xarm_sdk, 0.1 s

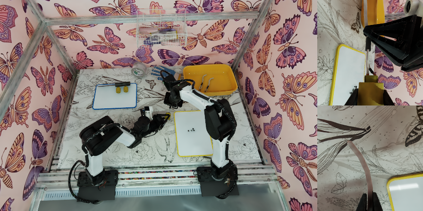R 388 -95 86, 28 10 -96, -24 -96 -17, 7. L 291 -64 99, 56 -80 -22, 5 -23 97, 31. Camera -150 -9 974, 51 -1 -86, -4 -100 -1
right.set_servo_cartesian([388.2, -94.8, 85.8, -170.1, -14.2, -16.5])
right.set_gripper_position(66)
left.set_servo_cartesian([290.5, -64.3, 98.9, 102.8, -5.0, 33.7])
left.set_gripper_position(280)

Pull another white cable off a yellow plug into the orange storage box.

right.set_servo_cartesian([395.5, -96.7, 88.5, -170.0, -16.1, -17.0])
right.set_gripper_position(0)
left.set_servo_cartesian([268.7, -61.7, 100.4, 104.9, -2.9, 32.9])
left.set_gripper_position(0)
